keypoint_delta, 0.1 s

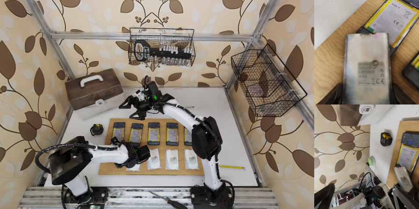R -152 671 471, -90 44 -6, 44 90 -2, 91. L -189 866 324, -40 79 48, 77 0 64, 71. Camera 894, 1 79 61, 100 -1 0

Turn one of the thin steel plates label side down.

R494514498498474496487489484 L502477503496489508503494516
